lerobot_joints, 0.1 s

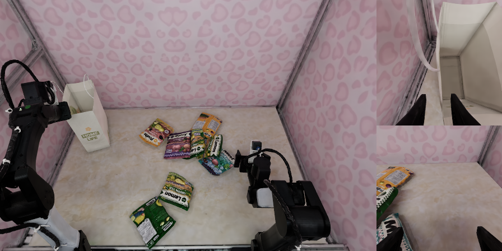R joints -2 90 18 54 3 0, 383 -325 91, 94 -7 -32, -7 -100 1, 93. L joints 16 102 101 -42 0 0, 476 447 268, 69 22 -69, 30 -95 0, 35. Camera -116 -66 880, 64 1 -77, -1 -100 -1
{"right_j1.pos": -1.8, "right_j2.pos": 89.8, "right_j3.pos": 18.2, "right_j4.pos": 53.6, "right_j5.pos": 2.9, "right_j6.pos": -0.2, "right_grip.pos": 100, "left_j1.pos": 16.4, "left_j2.pos": 101.5, "left_j3.pos": 100.9, "left_j4.pos": -42.3, "left_j5.pos": -0.3, "left_j6.pos": -0.4, "left_grip.pos": 38}

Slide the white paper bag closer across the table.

{"right_j1.pos": -1.8, "right_j2.pos": 89.8, "right_j3.pos": 18.2, "right_j4.pos": 53.6, "right_j5.pos": 2.9, "right_j6.pos": -0.2, "right_grip.pos": 100, "left_j1.pos": 16.6, "left_j2.pos": 103.0, "left_j3.pos": 101.5, "left_j4.pos": -39.8, "left_j5.pos": 0.2, "left_j6.pos": 0.2, "left_grip.pos": 37}
